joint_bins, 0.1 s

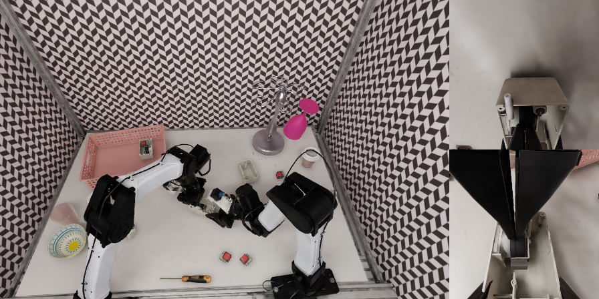R joints 31 105 23 51 -27 -15, 286 -48 30, 43 78 -46, 88 -48 0, 56. L joints -42 125 102 -65 9 -102, 307 1 55, -8 -14 -99, 87 -49 0, 0. Camera -147 -36 874, 64 -9 -76, -14 -99 0

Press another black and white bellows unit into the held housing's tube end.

128 129 128 129 128 128 41 128 128 130 127 128 128 0
